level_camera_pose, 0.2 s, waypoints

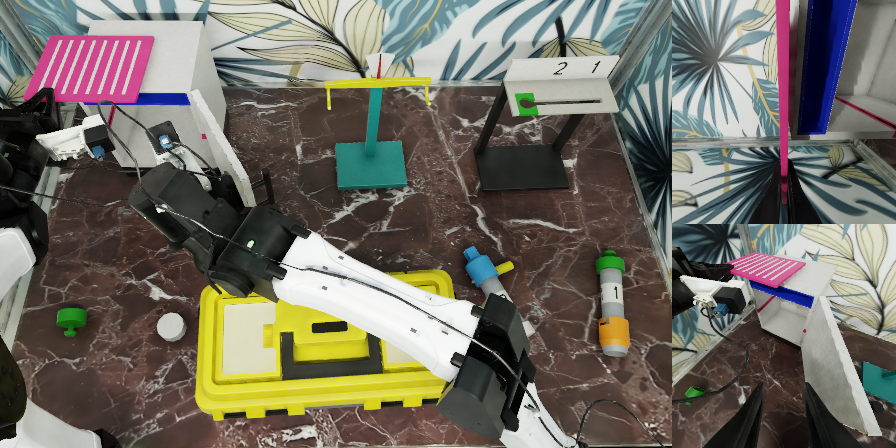R -198 597 359, -41 53 74, 87 0 48, 41. L -422 593 510, 5 4 100, 2 100 -4, 5. Camera 843, 0 89 45, 100 0 0
R451649340459553574587500548041 L395648378505504600502600496005

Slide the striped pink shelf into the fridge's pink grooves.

R451649340459553574587500548040 L396643366506498600502600502000
